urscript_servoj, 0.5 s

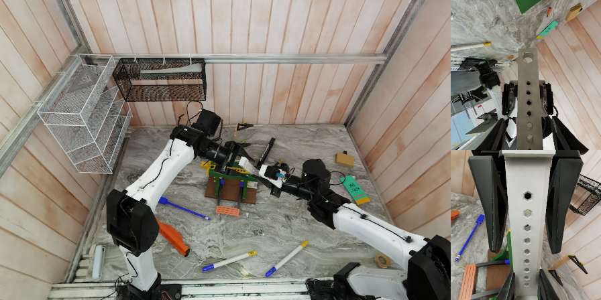R joints 30 71 41 19 -28 -34, 306 -41 243, 52 84 -18, 80 -39 46, 24. L joints -28 105 103 -61 57 -92, 303 -9 273, -16 -86 -49, 80 -40 44, 49. Camera -123 71 887, 63 -2 -78, -2 -100 0
servoj([0.5228, 1.2467, 0.7125, 0.3308, -0.4840, -0.5951]) # right
rq_move(189) # right
servoj([-0.4838, 1.8282, 1.8014, -1.0567, 0.9870, -1.6034]) # left
rq_move(121) # left

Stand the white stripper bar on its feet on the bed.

rq_move(255) # right
servoj([-0.4885, 1.8196, 1.8014, -1.0505, 0.9762, -1.6115]) # left
rq_move(126) # left
